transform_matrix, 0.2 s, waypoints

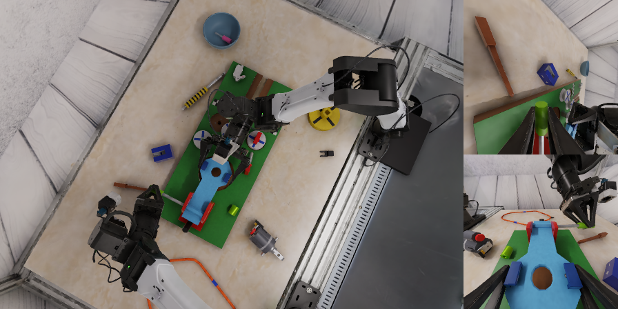R 378 42 86, 0 97 -22, 100 -1 -2, 92. L 504 167 88, 33 -67 -66, -1 -71 71, 16. Camera 318 72 845, 6 -12 -99, -89 -46 0
right matrix: 0.019 1.000 0.004 0.378 0.224 -0.008 0.975 0.042 0.974 -0.018 -0.224 0.086; gripper: 0.092
left matrix: 0.943 -0.007 0.334 0.504 0.232 -0.707 -0.669 0.167 0.240 0.707 -0.665 0.088; gripper: 0.016

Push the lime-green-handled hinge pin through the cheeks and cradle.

right matrix: 0.006 1.000 0.007 0.379 0.218 -0.008 0.976 0.042 0.976 -0.004 -0.218 0.089; gripper: 0.093
left gripper: 0.013
